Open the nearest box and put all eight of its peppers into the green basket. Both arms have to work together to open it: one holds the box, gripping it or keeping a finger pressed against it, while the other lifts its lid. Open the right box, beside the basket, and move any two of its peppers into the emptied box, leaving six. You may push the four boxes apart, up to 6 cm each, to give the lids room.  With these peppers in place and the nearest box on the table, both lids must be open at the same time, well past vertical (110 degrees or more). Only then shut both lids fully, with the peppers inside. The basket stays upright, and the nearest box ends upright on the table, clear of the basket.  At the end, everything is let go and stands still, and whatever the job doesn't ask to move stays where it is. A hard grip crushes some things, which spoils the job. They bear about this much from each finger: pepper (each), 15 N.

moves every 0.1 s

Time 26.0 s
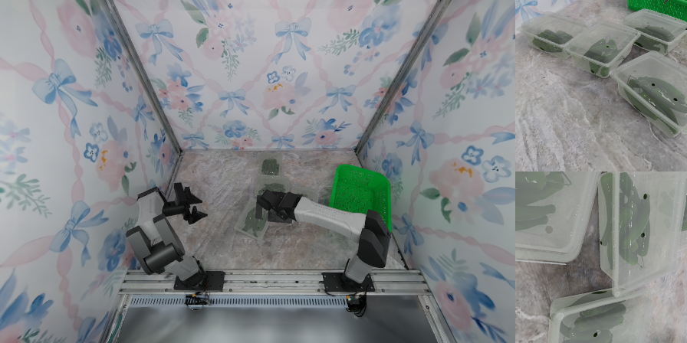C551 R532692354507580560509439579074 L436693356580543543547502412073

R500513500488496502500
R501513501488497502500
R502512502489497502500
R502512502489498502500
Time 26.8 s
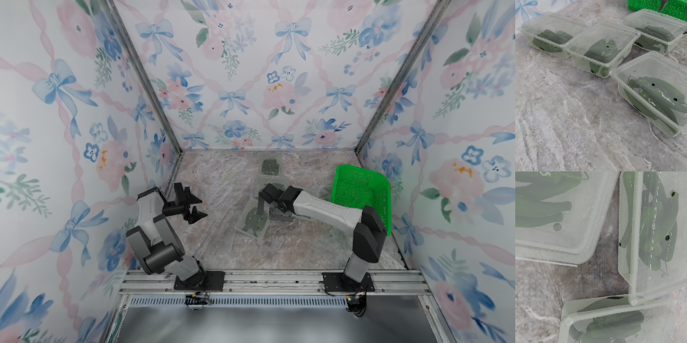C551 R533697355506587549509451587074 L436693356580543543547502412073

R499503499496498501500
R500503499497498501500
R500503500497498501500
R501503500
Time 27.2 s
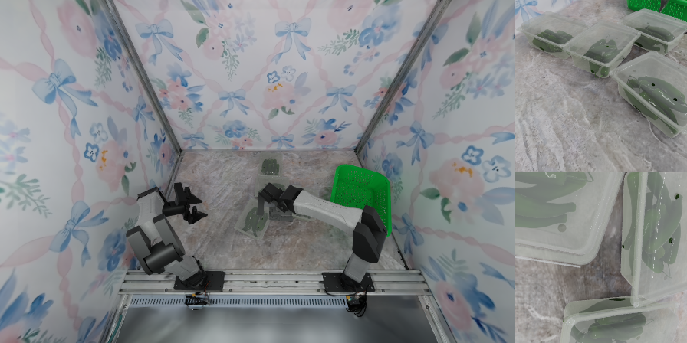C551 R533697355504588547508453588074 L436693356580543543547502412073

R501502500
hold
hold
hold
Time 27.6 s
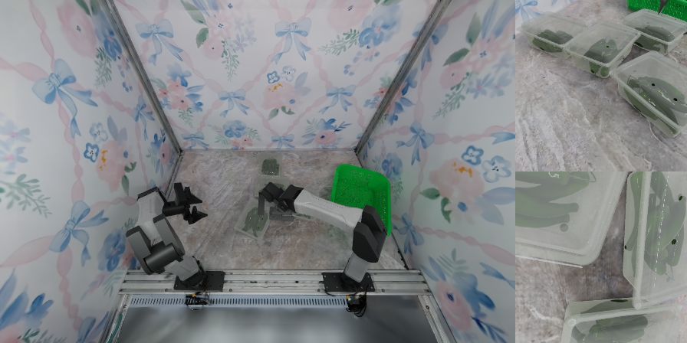C551 R533697355504589546508454589074 L436693356580543543547502412073

hold
R500507500
R501514499
R500520499
R500523500
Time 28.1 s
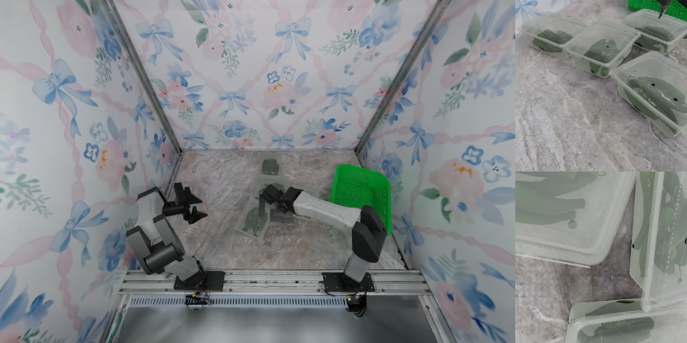C551 R534701354505589545507455589074 L436693356580543543547502412073

R497522502
R496523503
R495516503
R496510503
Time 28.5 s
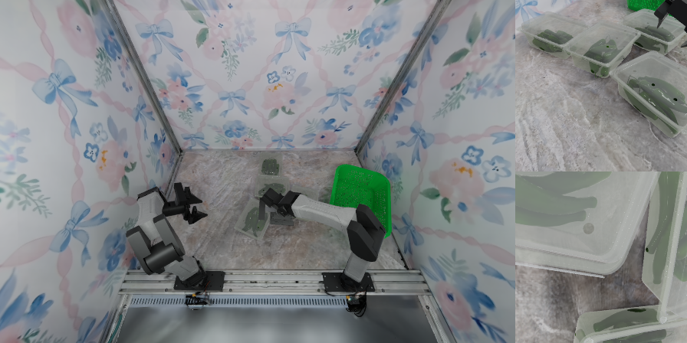C551 R534707354505589545507455589074 L436693356580543543547502412073

R497503508
R499502512
R501499513
R501496513
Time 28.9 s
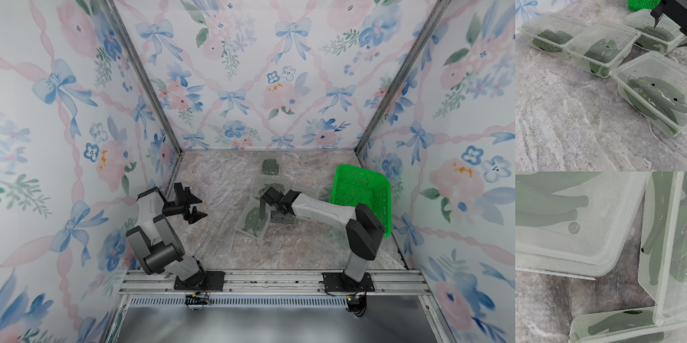C551 R535707356505589545508455589074 L436693356580543543547502412073

R498492511
R496488510
R498487509
R500487508
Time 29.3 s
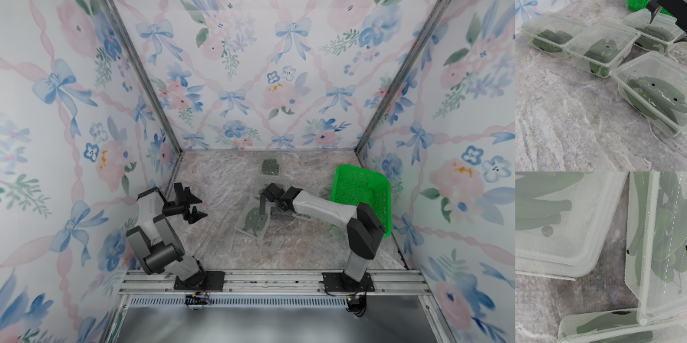C551 R534705359503589546508454588074 L436693356580543543547502412073

R502487507
R502486506
R502486505
R502486505
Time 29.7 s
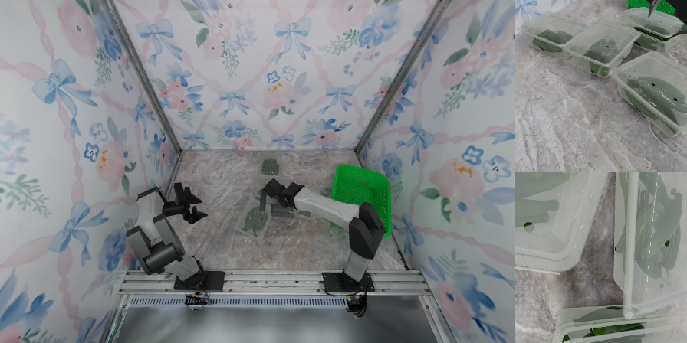C551 R535700361503589546508454588074 L436693356580543543547502412073

R502490503
R502494502
R500497495
R498498490
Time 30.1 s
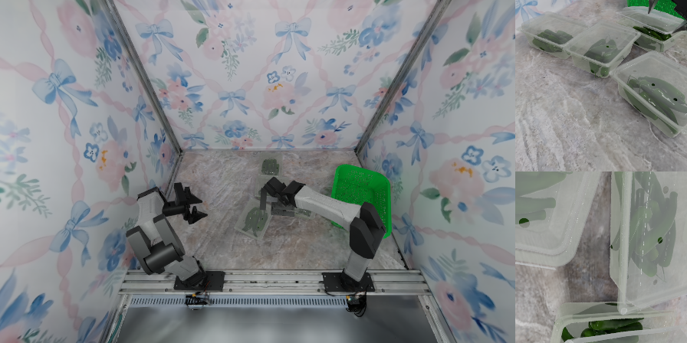C551 R535699361503589546508454589074 L436693356580543543547502412073

R497497489
R497498489504501500500
R498498490507501499500
R500499492512502499500
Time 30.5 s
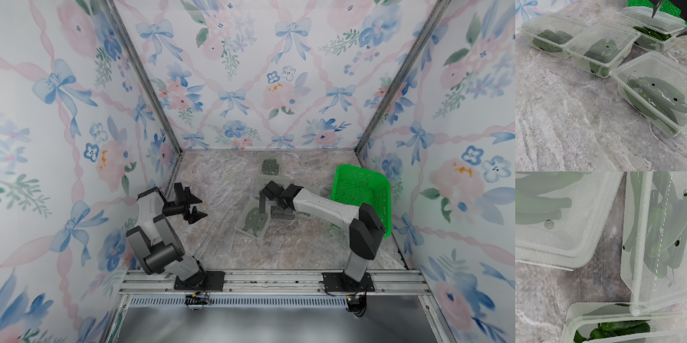C551 R535701357505589545505454589074 L436693356580543543547502412073

R500495497516502500500
R499491501520503502500
R497488504522503503500
R497488505522503503500
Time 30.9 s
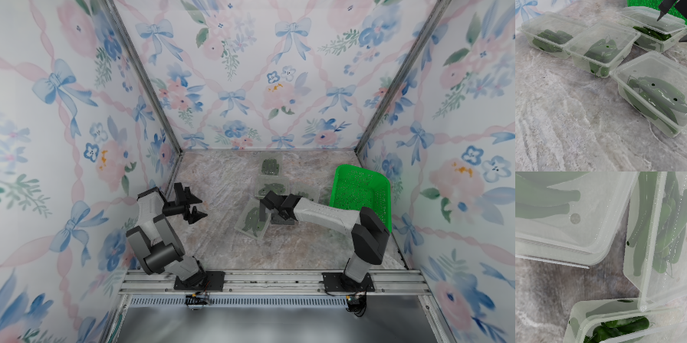C551 R535703355507584554503446584074 L436693356580543543547502412073

R497489505522503503500
R497489505522503503500
R497489504522503504500
R496487505518503504500
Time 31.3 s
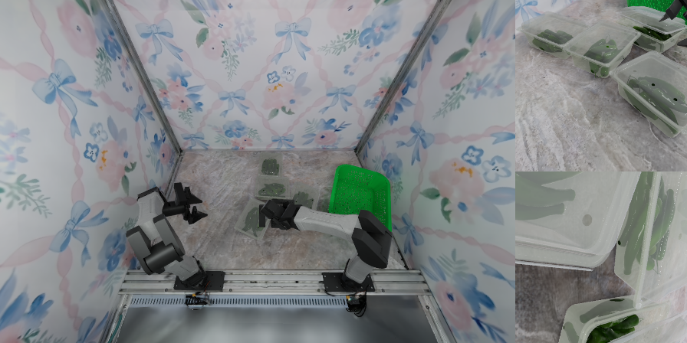C551 R535704355509573567501432574074 L436693356580543543547502412073

R496486506514503505500
R496484506510503505500
R498487504508502505500
R499488502506502504500
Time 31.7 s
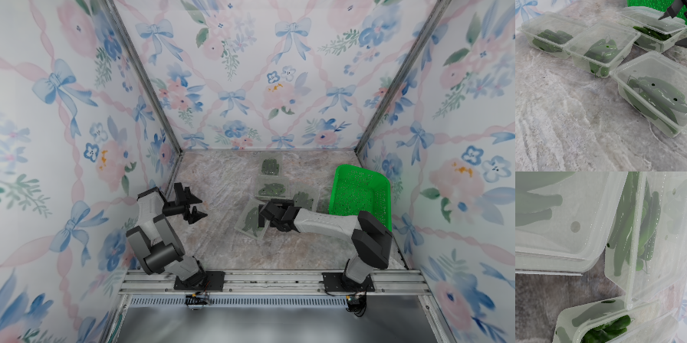C551 R535703357508569572502428569074 L436693356580543543547502412073

R500489501506502504500
R499491501504502503500
R499495500503501502500
hold
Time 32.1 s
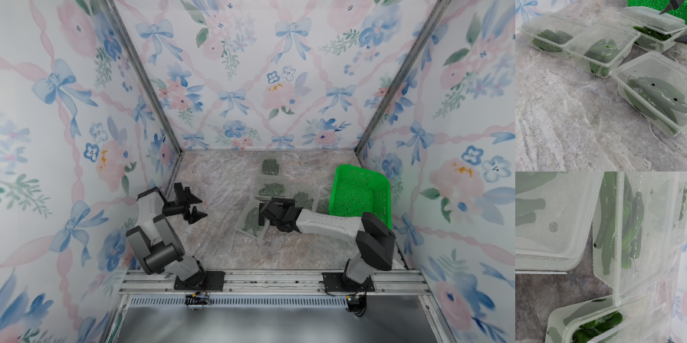C551 R534700357507566575505425566074 L436693356580543543547502412073

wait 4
R502500505499502500500
R502500511499504500500
R503500516499506500500
R502500520499507499500
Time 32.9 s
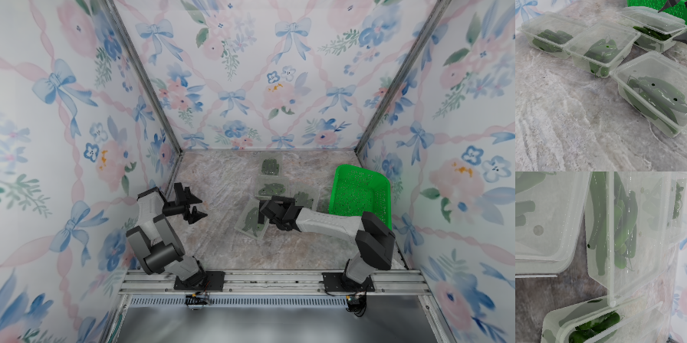C551 R534699360508565575509424565074 L436693356580543543547502412073

R503499519499507498500
R504498515498506497500
R506493508498504497500
R506489505497502497500
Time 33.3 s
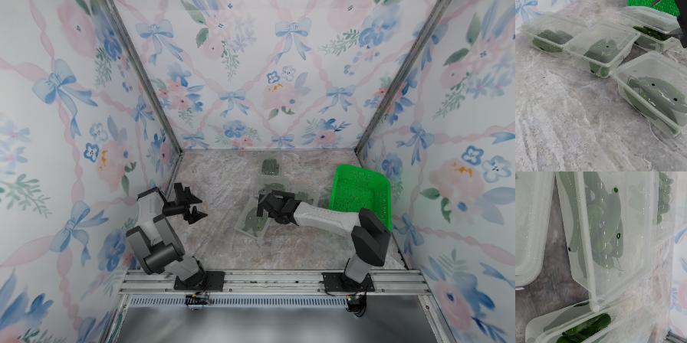C551 R534697364511565575513424564074 L436693356580543543547502412073

R509484501497501496500
R512478500498501497500
R515472498498501498500
R518467498
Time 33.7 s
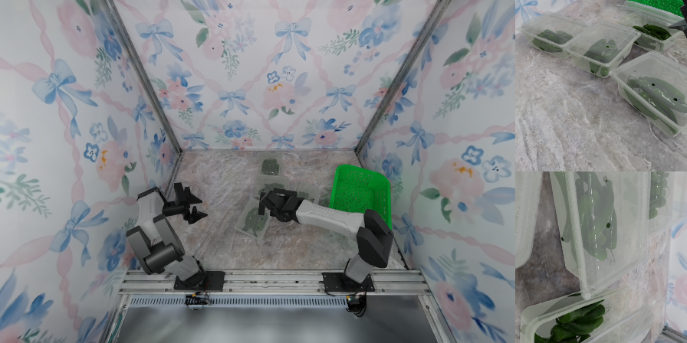C551 R537692363513565575512424564074 L436693356580543543547502412073

R520466497
R521468496
R516479496497499497500
R510489498497499497500
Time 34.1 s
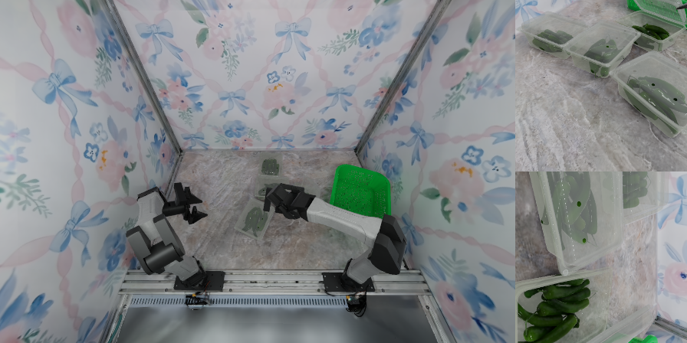C551 R542683362513565575514424563074 L436693356580543543547502412073

R505496500497499497500
R503499501497499497500
R497502501497499497500
R492506502497499498500
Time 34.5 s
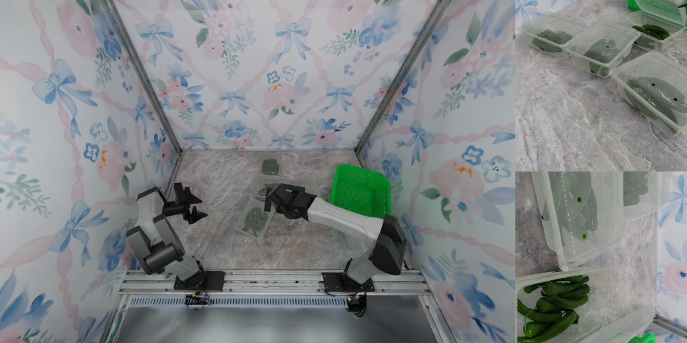C551 R542682362513565575513424564074 L436693356580543543547502412073

R488508496
R487510491498499498500
R488510487
R491507489
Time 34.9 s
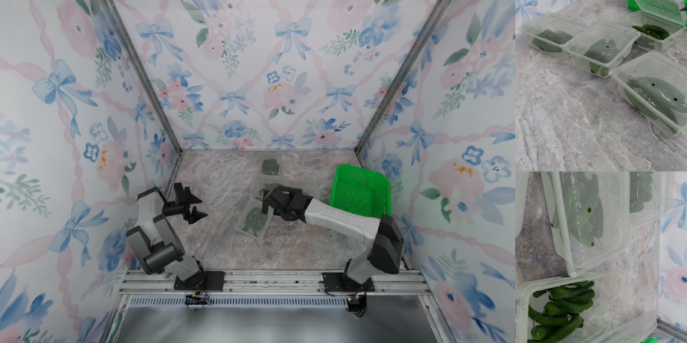C551 R539683359512565575512424564074 L436693356580543543547502412073

R495507492499502498500
R497507493499502498500
R496506493499502497500
R495505492499501497500
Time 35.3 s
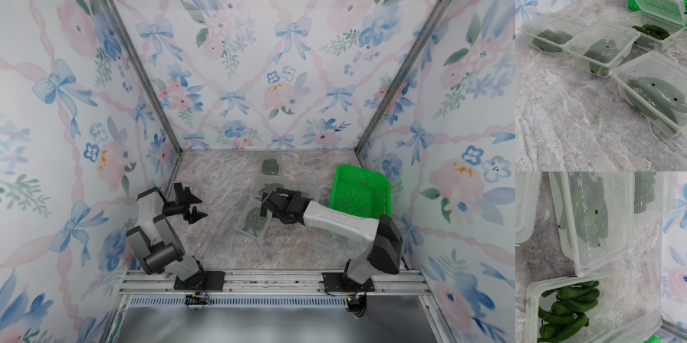C551 R538684357512566575513424564074 L436693356580543543547502412073

R495505492499501497500
R495504494
R497504497
R497503499
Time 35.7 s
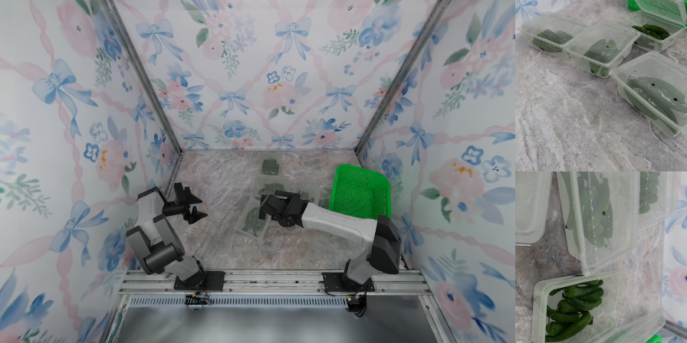C551 R537684355512566574512425565074 L436693356580543543547502412073

R498503500
R498503500
R498503501
R497503501
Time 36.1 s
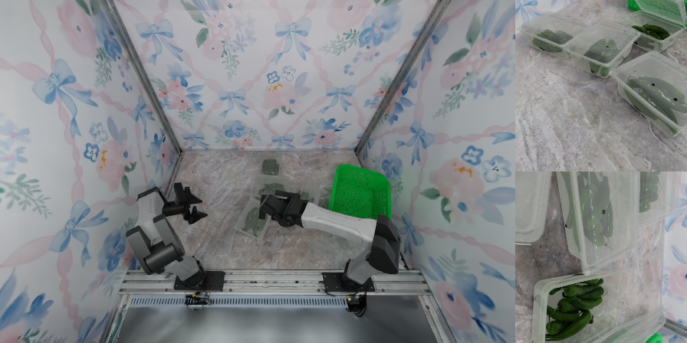C551 R537684355513566574512425565074 L436693356580543543547502412073

R498503501
R499502500
hold
hold
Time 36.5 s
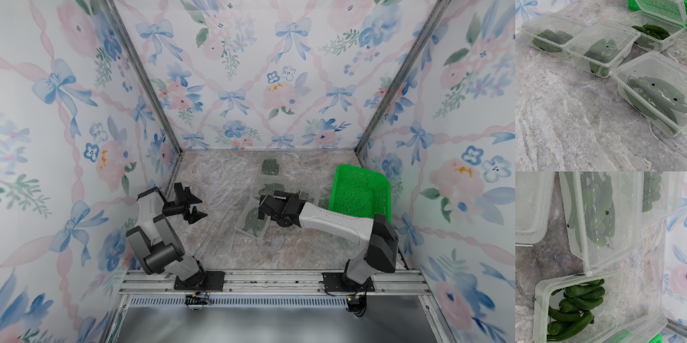C551 R537685355514566574511425565074 L436693356580543543547502412073

hold
R497489500501505502460
R494479501502510504460
R493467503504514506460
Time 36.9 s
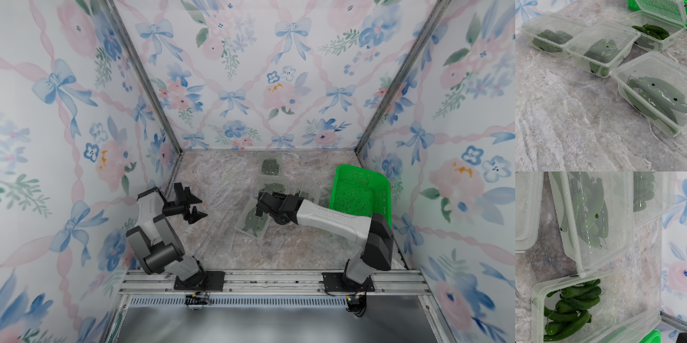C551 R534681356516565574517424563028 L436693356580543543547502412073

R498461503505516506460
R507461505504515505482
R512463507502513503500
R516465510502511503500
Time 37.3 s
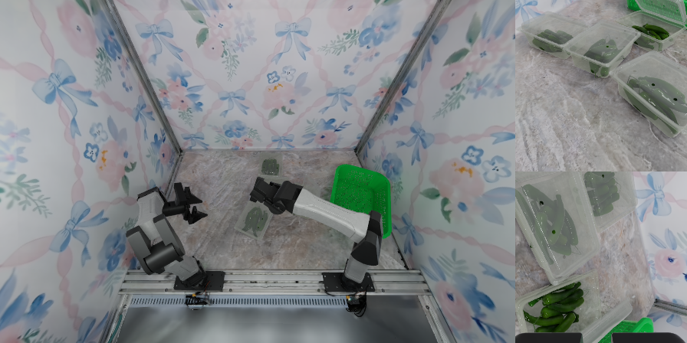C551 R531666359519562576532423555000 L436693356580543543547502412073

R518465513502509503500
R519466515502508503500
R517465516502506503500
R515466517502505503500
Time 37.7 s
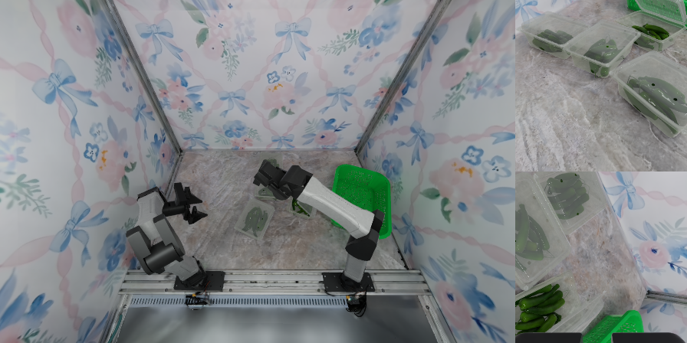C551 R535652365521559578543423547000 L436693356580543543547502412073

R515468518502504503500
R517476523503505504500
R518482527503506505500
R517505527500508500500
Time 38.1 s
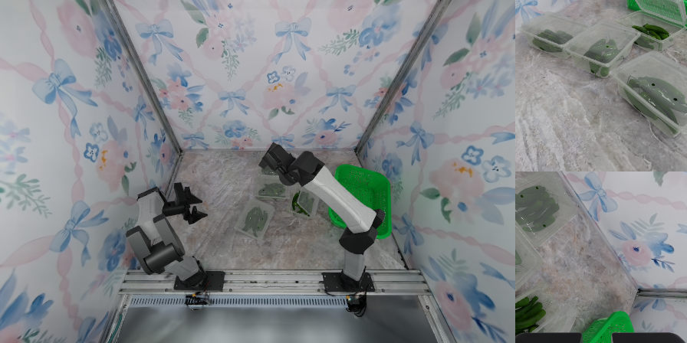C551 R540642373523556580552424538000 L436693356580543543547502412073

R512523526497510496500
R507540521494511492500
R504547518493511491500
R506547513494511492500
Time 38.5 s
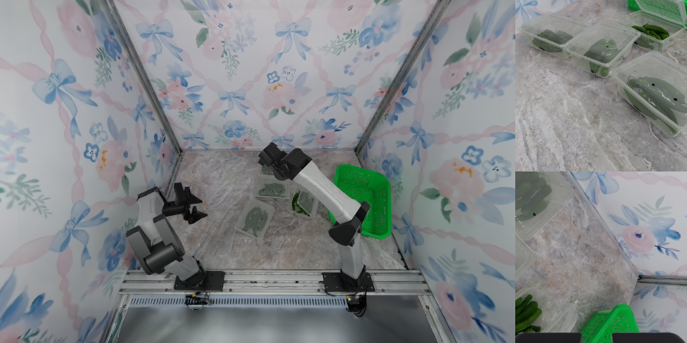C551 R542653380534558574550422537000 L436693356580543543547502412073

R509544509496511493500
R510544507496511494500
R508546508497510495500
R506548509497510495500
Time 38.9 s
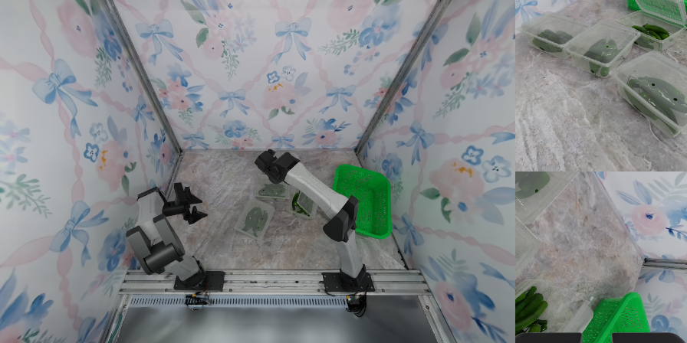C551 R544667381546558567547420537000 L436693356580543543547502412073

R506549509498510495500
R504549510498510495500
R505549509498511495500
R506549508498512494500
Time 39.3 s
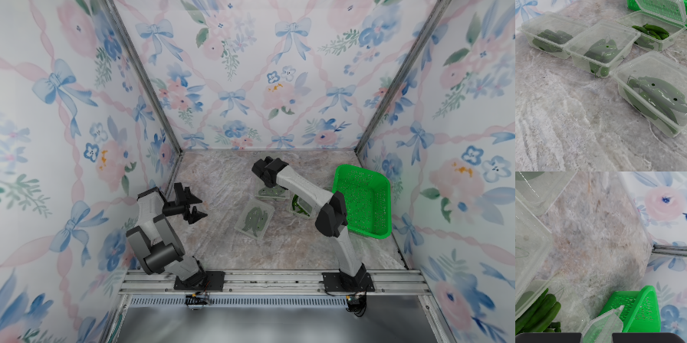C551 R545682383555557560545418536000 L436693356580543543547502412073

R507547507497512494500
R509544506497512494500
R510541505498512494500
R513536504499509496500
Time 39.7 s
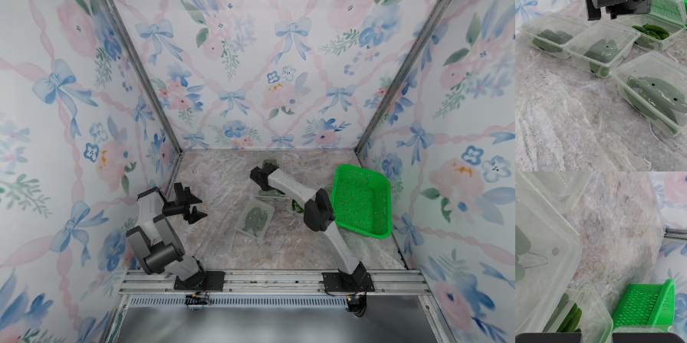C551 R546697385565555552543417535000 L436693356580543543547502412073

R515534503500506498500
R517512500500503499500
R516494500
R513474501504501503500
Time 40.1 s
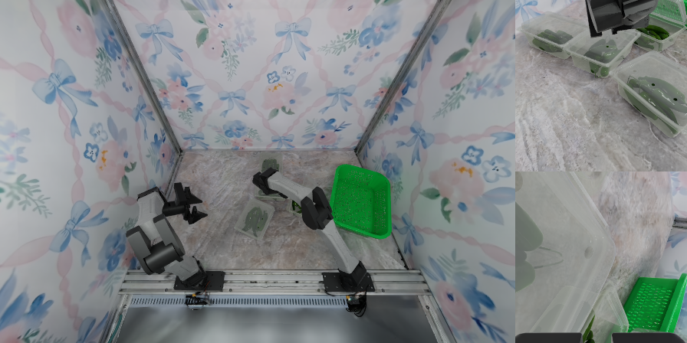C551 R551704384570554547541416536000 L436693356580543543547502412073

R514463500505501504500
R517458498504500503500
R520461496
R521467494
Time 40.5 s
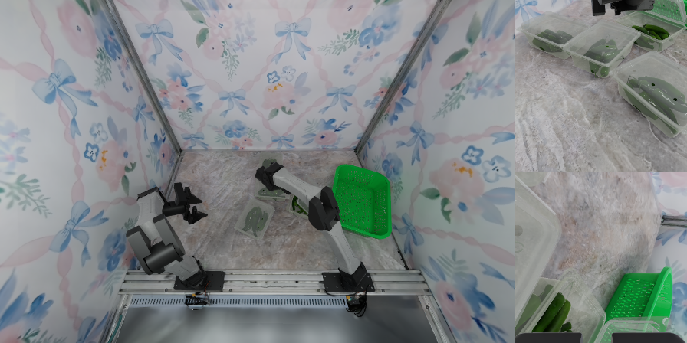C551 R554694384568554549544416532000 L436693356580543543547502412073

R517478495
R516482495
R515485496
R516484495
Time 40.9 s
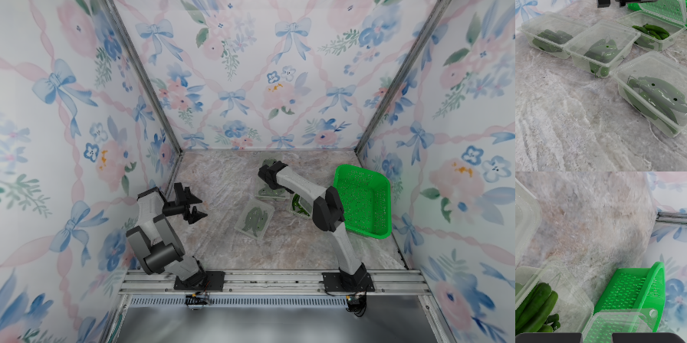C551 R556691383568554549543416533000 L436693356580543543547502412073

R515483496
R514483497
R513484498
R513485498
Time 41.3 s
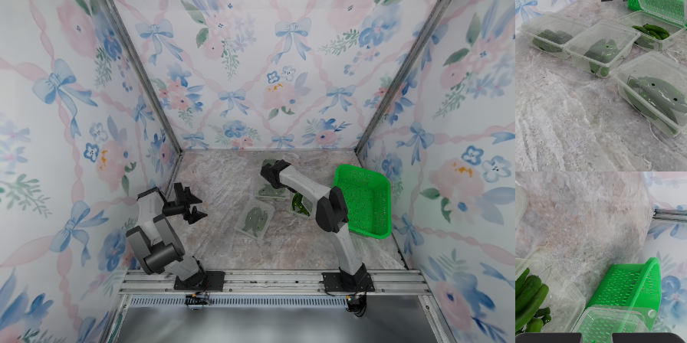C551 R559688382569554549542416534000 L436693356580543543547502412073

R512486498
R510488499
R508490499
R507492499
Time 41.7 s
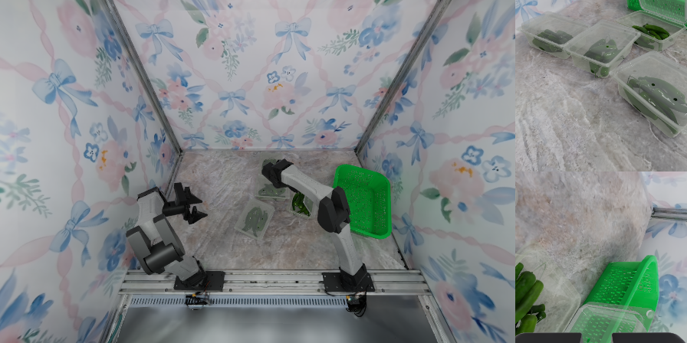C551 R560687381569554548542416534000 L436693356580543543547502412073

R506492500
R506492500
R506492500
R505493500
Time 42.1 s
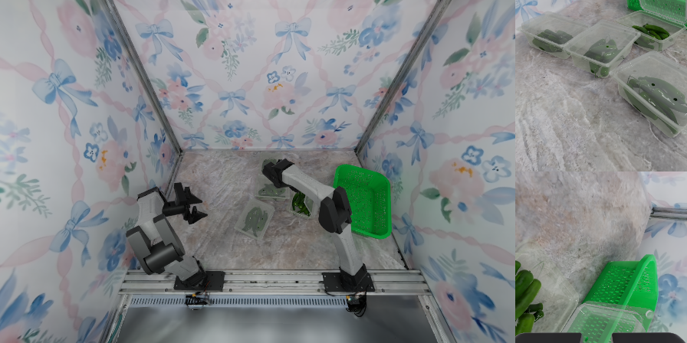C551 R561686381568554549543416534000 L436693356580543543547502412073

R504495500
hold
hold
R499502500
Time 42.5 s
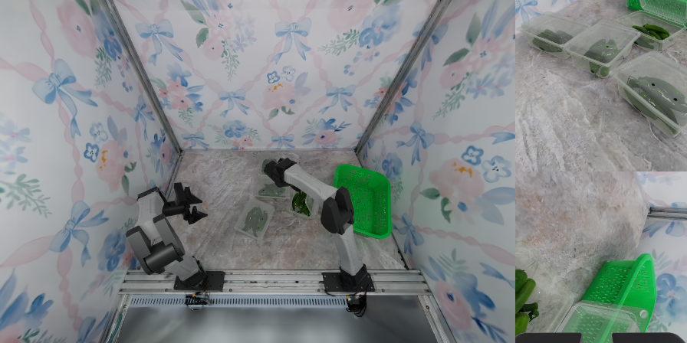C551 R562684381568554549543416533000 L436693356580543543547502412073

hold
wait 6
R511495496
R522489491
R534487487
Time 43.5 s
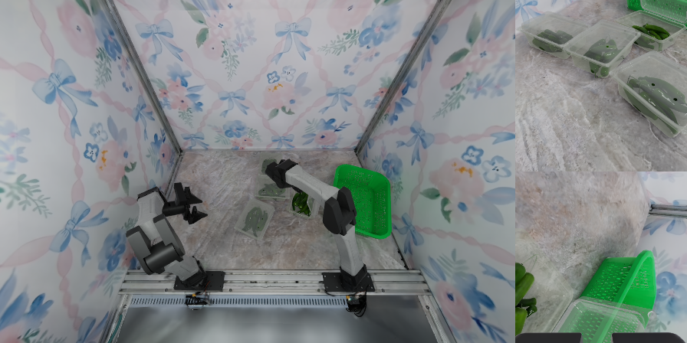C551 R565685379569554548542416535000 L436693356580543543547502412073

R539485486
R539490488503500502500
R536499489503499502500
R533508491502499502500
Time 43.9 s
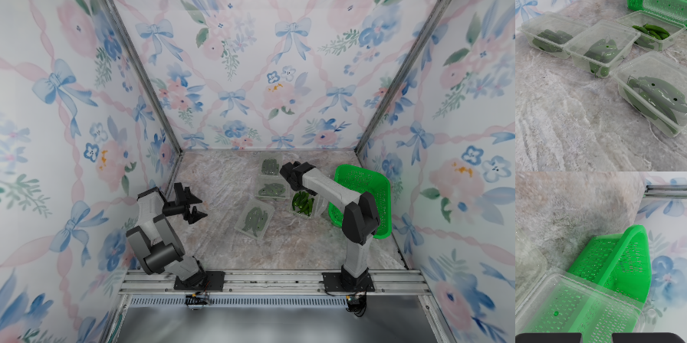C551 R579682373569555547543416534000 L436693356580543543547502412073

R532514493502498502500
R528515495503498502500
R525516496503498502500
R513509501503498503500
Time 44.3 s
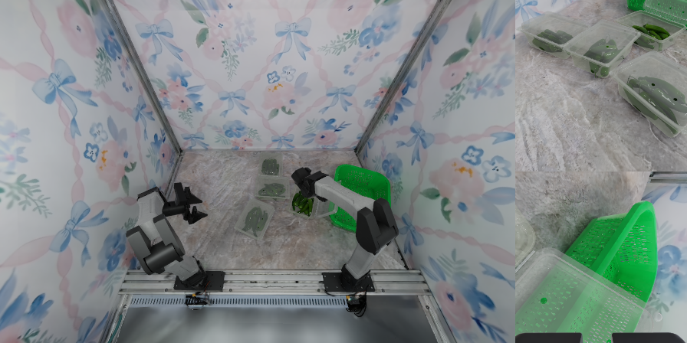C551 R589687369570554546542416535000 L436693356580543543547502412073

R504504505503498503500
R498501506503498503500
R498501504502498503500
R492497504 L509498499494502500500
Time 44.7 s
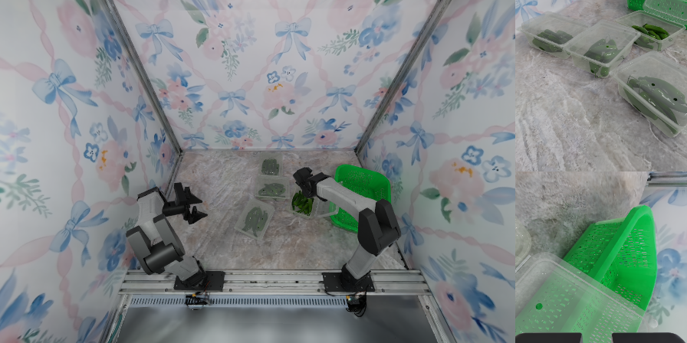C551 R590688370569554549542416533000 L436693356580543543547502412073

R485493506 L518495498487503500500
R476490502501500505500 L527491498481504500500
R470490498502500507500 L531487498478504501500
R466497485501500510500 L531485498475501502500
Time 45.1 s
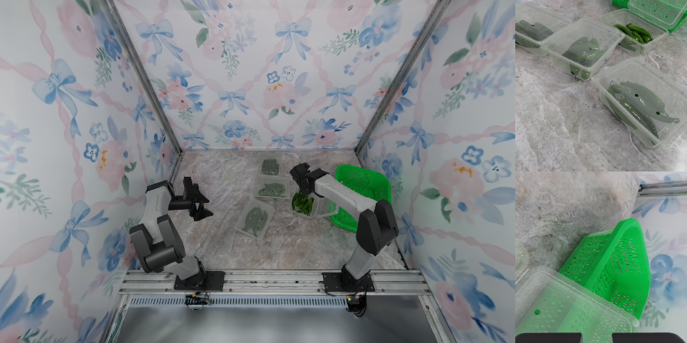C551 R584682372566554552546416529000 L445691355582548530541487410073

R467502473499500513500 L531484496474500503500
R467502468500501515500 L531483496472497504500
R467498466502502518500 L531482496472494505500
R466492466504502520500 L531482496471493507500
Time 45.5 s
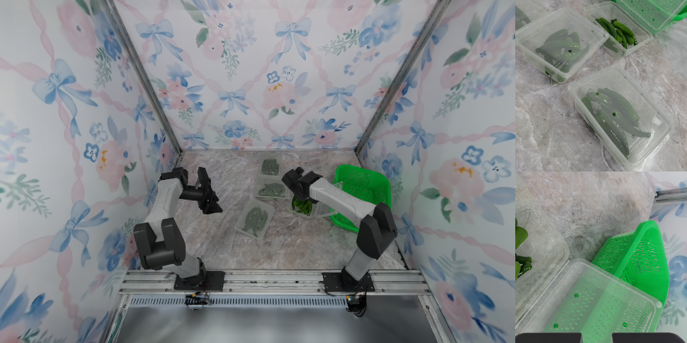C551 R573682364559560554554421529000 L457686354581557516539468414073

R466491466505502521500 L531482495470492507500
R465492467503503523500 L529483496470491508500
R464494467502504524500 L527484494470491508500
R463494468500504526500 L528484492471491510500
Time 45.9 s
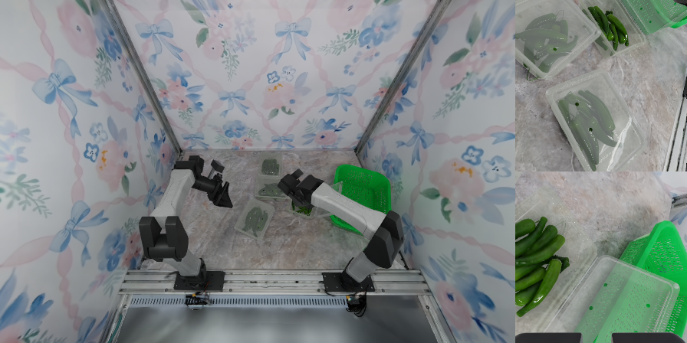C551 R564679357548567558567430525000 L466681353577564505544453424073

R462494468499504527500 L530484491472491512500
R462494468498504528500 L529485489474491513500
R461493468498504529500 L526486489475491514500
R461493468497504528500 L514492491481492511500
